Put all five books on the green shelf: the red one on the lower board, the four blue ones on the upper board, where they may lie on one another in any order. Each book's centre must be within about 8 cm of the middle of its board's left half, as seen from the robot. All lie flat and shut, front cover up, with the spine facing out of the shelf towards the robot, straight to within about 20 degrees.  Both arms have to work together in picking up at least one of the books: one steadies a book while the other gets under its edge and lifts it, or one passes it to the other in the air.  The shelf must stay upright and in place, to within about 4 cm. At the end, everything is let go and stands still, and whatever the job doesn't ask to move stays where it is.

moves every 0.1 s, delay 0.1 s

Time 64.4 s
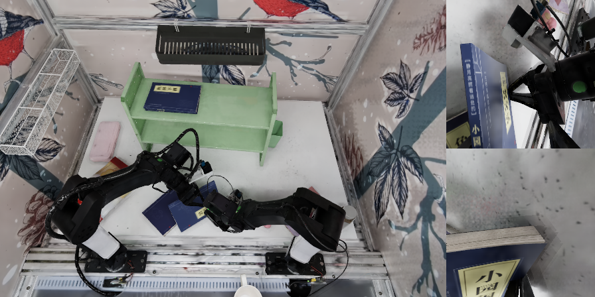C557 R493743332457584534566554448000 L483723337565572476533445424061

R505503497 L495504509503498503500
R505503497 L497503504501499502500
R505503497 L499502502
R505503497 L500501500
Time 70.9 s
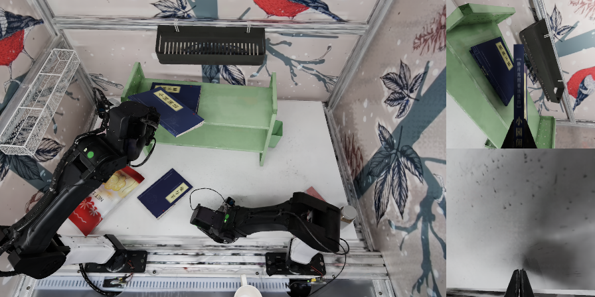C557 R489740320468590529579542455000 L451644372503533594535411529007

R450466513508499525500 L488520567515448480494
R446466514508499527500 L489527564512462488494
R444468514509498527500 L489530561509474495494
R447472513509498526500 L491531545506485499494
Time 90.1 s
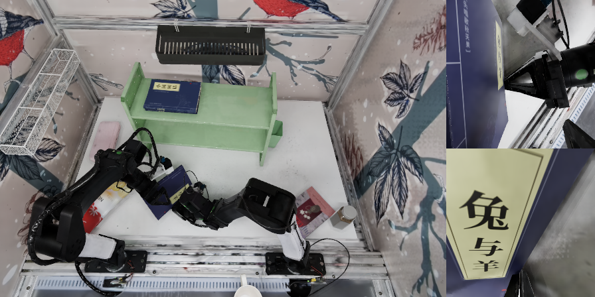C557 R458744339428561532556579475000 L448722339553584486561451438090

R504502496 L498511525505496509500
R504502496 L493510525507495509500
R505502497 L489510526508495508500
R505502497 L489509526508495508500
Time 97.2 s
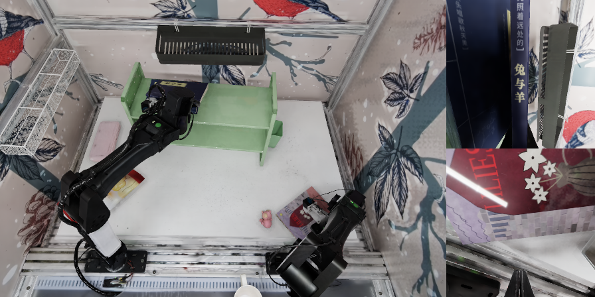C557 R587735311500600500587500549000 L465666404494531595503405531008

R516490524512498492500 L483500501501490504492
R514491522511498494500 L485499499501492504492
R512492518509499495500 L486499498500493504492
R509493514507499496500 L488498497500494503492
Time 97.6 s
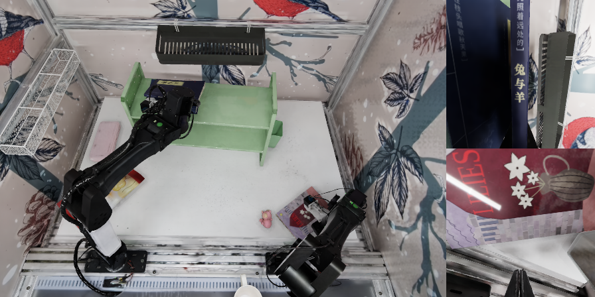C557 R588734313504600505586494550000 L464666406489529595502405530008

R506495509504500497500 L493498498500496502492
R503497504 L496498498
L498498498
L500498499
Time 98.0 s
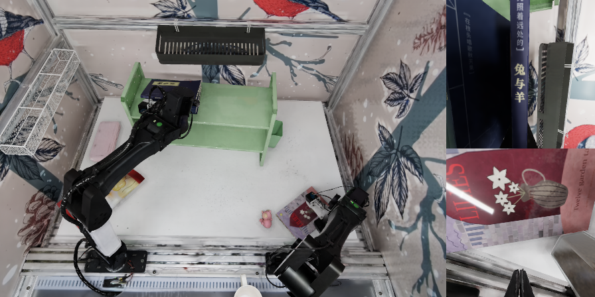C557 R591733317507599511586488550000 L461667406483529594501404530008

L500498499
L501498499
L501498499
L501498499
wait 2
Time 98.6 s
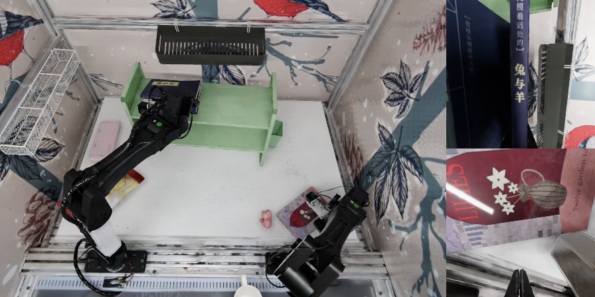C557 R591733317507599511586488550000 L460666406482529594502405530008

hold
hold
hold
R503508502501500499500 L501500499500501500540
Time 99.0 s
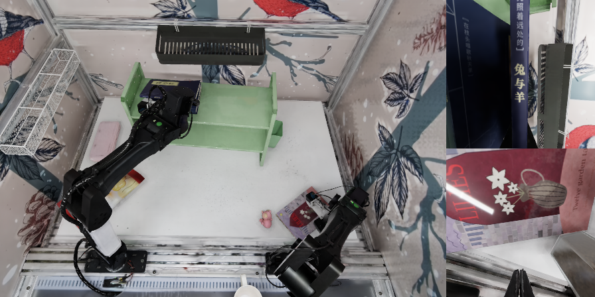C557 R591733317507599511586488550000 L460666406482529594503405530008

R507515505502500498500 L502501499500501500540
R507523505 L503502499499502499540
R505530503 L505501501499502496514
R502528501500499500500 L505505501492504496507
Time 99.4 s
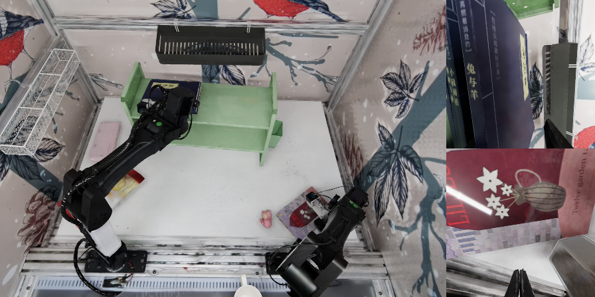C557 R592736318508599512586487550000 L460667405481531593507406533056

R501523501 L506512500484506496500
R500517502501500499500 L506512503481507495500
R498514501500501499500 L506511504480506493500
R495511503 L505508502482505491500
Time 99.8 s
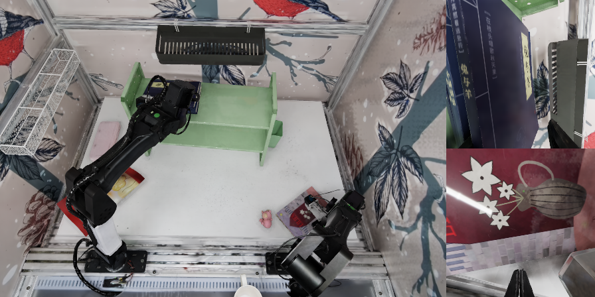C557 R592742318507599511586488549000 L459667405483542589511411544059

R492509505499502500500 L505505499485503491500
R490508509 L505503485489503490500
R489507512499501501500 L505501473491504490500
R485507518499499503500 L516502462491512492500
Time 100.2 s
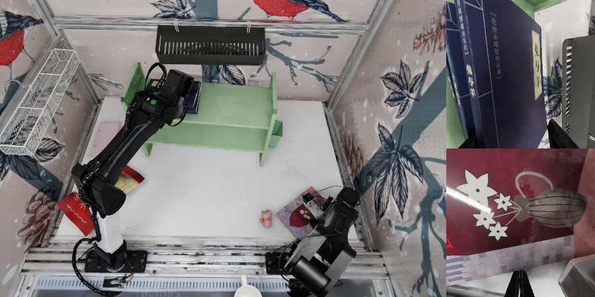C557 R591743320510599510586487548000 L459667404486555582511419557059

R484506521500498504500 L526503452490520494500
R483507523500498505500 L550509445490535499500
R482507524501498506500 L572511443492547501500
R480509525502497506500 L585515445495553503500
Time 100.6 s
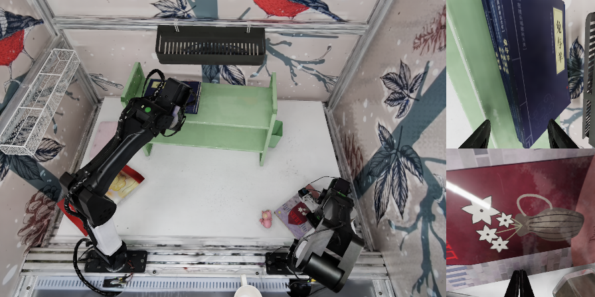C557 R589742325509599506585489551000 L464671390500566575526427564059

R500500500500500500500 L500500500500500500500
R500500500 L500500500500500500500
R502501495 L489493509502493497500
R498502496 L506496499502500496500
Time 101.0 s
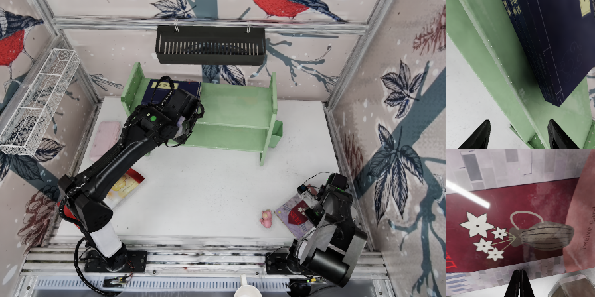C557 R589742328510599506586489551000 L469675383509572569544435562059

R497503496 L512495498502501495500
R497503496 L510494501503500494500
R497503496 L509494502503500494500
R497503496 L508493503503499493500
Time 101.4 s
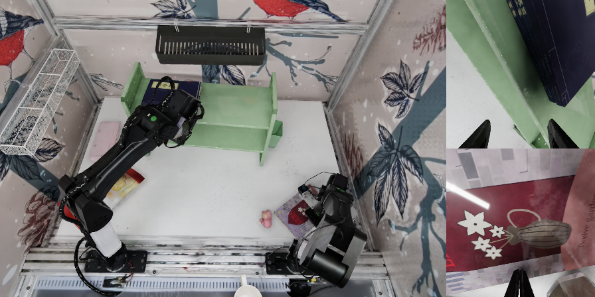C557 R589742327510599506586488550000 L469676382508573568546437562059

R497503496 L508493503503499493500
R497503496 L507493502503499494500
R498503497 L506494501502500495500
R499502499 L504495500501500496500
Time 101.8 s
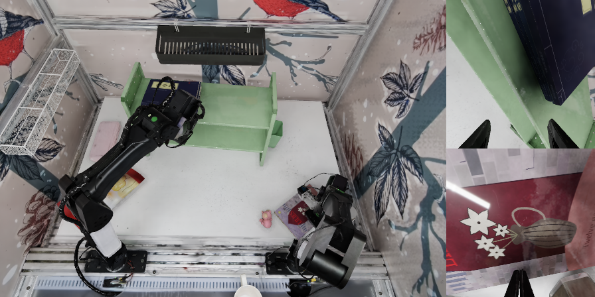C557 R588742327510599506586489551000 L471675383510571569544434561059

L501495500
L500496499
L499497499
L499497499
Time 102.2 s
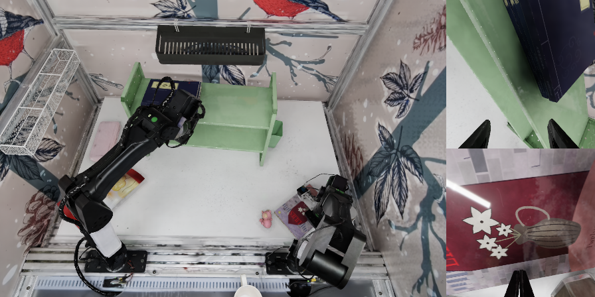C557 R588742326509599505585489551000 L472675383512571570542433561059

L499499500
hold
hold
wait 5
R498493496499500501500 L520504488499515502460
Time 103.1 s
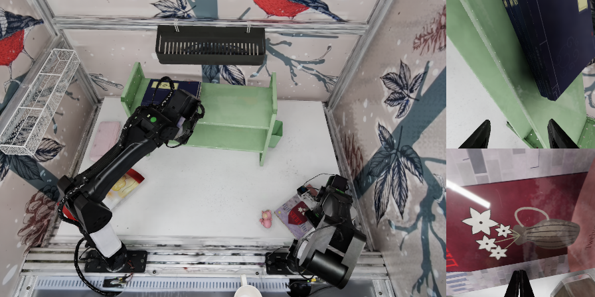C557 R588742327510599506585489551000 L472674382512570570542433561059

R496487493497501502500 L540509475499530505460
R495478494497501502500 L561518461499544507460
R497470499 L574526453499552508480
R499470503502501500500 L581531455502554508494
